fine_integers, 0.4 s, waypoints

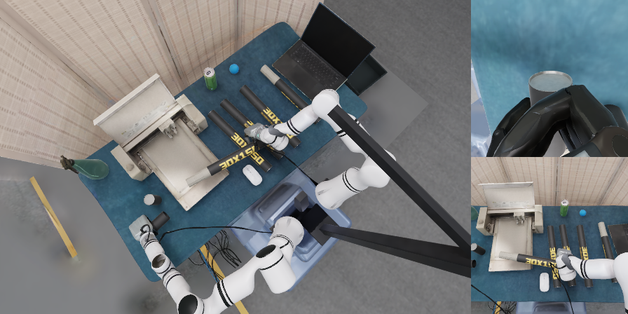R 353 -49 102, -38 58 -72, 82 -15 -55, 48, tips -27 92 121, -37 132 138, -36 83 85, -46 84 66, -63 80 59. L 365 536 88, -23 -17 -96, 97 5 -24, 47, tips 7 91 121, 21 130 144, 23 80 81, 36 84 68, 53 80 60. Camera 188 199 1258, 15 -13 -98, -65 -76 0
35322,-4938,10241,-19403,-13728,-317,4789,-2676,9213,12107,-3736,13210,13847,-3637,8341,8472,-4625,8427,6598,-6297,8013,5875,36519,53593,8841,-20792,-22434,4413,4688,698,9082,12111,2118,13020,14372,2267,8005,8098,3574,8375,6762,5286,8025,6042

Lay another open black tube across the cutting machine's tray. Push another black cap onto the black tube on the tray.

36374,1060,9549,-17585,-14740,1469,2388,-2679,9205,12115,-3736,13190,13845,-3633,8341,8465,-4625,8427,6598,-6297,8013,5875,36068,52695,6230,-21431,-22252,4269,2347,702,9066,12131,2119,12987,14369,2266,8005,8097,3574,8375,6762,5286,8025,6042
